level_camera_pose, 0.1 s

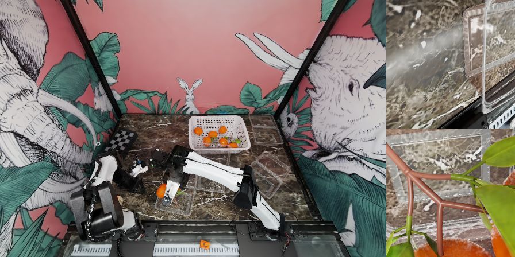R -64 731 286, -7 100 2, -94 -7 32, 53. L -227 782 270, 50 85 -15, 82 -52 -25, 15. Camera 882, 1 77 64, 100 -1 0
R484683322493600502406493532053 L443696317550585485582448475015

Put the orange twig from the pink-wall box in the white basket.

R488671321484599503414485549048 L442695316549585482581448475016
